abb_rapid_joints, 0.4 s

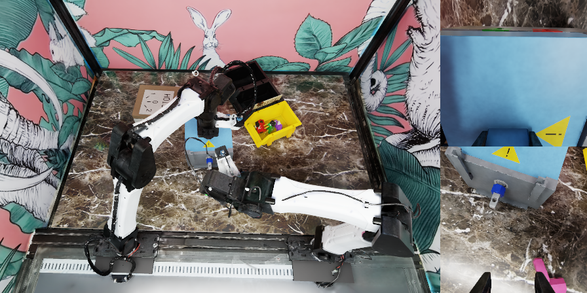R joints 74 84 65 -49 29 45, 170 -11 157, 55 18 -81, 38 -93 5, 35. L joints -36 122 112 -74 -6 48, 358 57 122, 12 1 -99, -99 -7 -12, 34. Camera -97 6 875, 47 1 -88, 2 -100 0
T_ROB_R: MoveAbsJ [74.3,83.9,65.5,-48.9,28.8,44.5], vmax, fine, tool0;
T_ROB_R: g_MoveTo 34.8;
T_ROB_L: MoveAbsJ [-36.2,122.3,112.2,-74.1,-6.0,48.4], vmax, fine, tool0;
T_ROB_L: g_MoveTo 33.9;

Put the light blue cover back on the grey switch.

T_ROB_R: g_MoveTo 35.5;
T_ROB_L: MoveAbsJ [-34.3,128.6,121.2,-81.8,-0.8,49.8], vmax, fine, tool0;
T_ROB_L: g_MoveTo 0.0;
